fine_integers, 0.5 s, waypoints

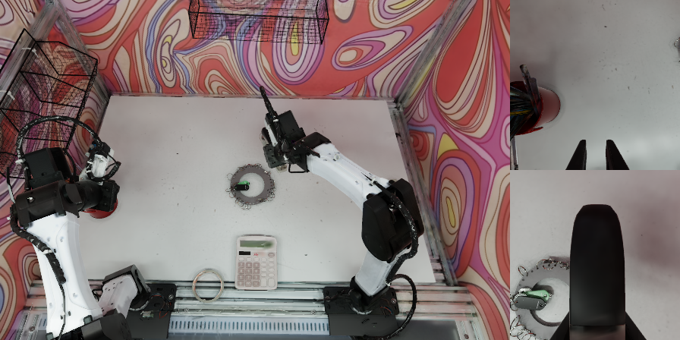R 396 -68 139, 51 23 -83, 39 -92 -1, 34. L 218 344 238, 56 -10 -82, -18 -98 0, 15. Camera -123 -5 932, 50 0 -87, 1 -100 1
39600,-6768,13941,-28329,-5623,-8605,3353,21773,34368,23848,29411,-2709,9159,1505

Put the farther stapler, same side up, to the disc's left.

34964,13561,9554,-26356,-10324,-7598,0,21771,34367,23847,29411,-2685,9139,1616
